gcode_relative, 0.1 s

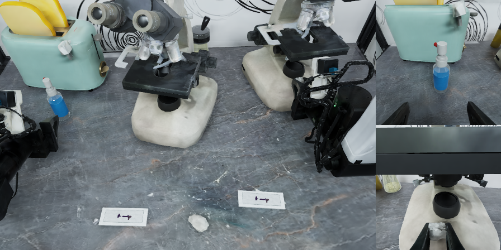R 478 -282 82, 99 15 -5, 15 -99 0, 23. L 393 327 76, 97 -7 -23, -7 -100 1, 72. Camera -59 3 553, 66 -1 -75, -4 -100 -2

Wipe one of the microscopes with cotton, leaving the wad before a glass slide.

T1 G91 G1 X1.2 Y-8.0 Z0.3 A0.2 B0.0 C0.3 S15.3
T2 G91 G1 X0.0 Y0.0 Z0.0 A0.0 B0.0 C0.0 S71.6
